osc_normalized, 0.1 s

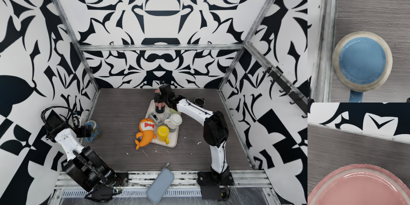R 506 1 188, 79 21 -57, 27 -96 1, 86. L 247 484 154, 57 2 -82, 3 -100 0, 93. Camera -126 63 885, 63 -1 -78, -1 -100 1

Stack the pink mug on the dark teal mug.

[-0.002, 0.002, -0.003, 0.000, 0.000, 0.000, 0.04, 0.000, 0.000, 0.000, 0.000, 0.000, 0.000, -0.99]
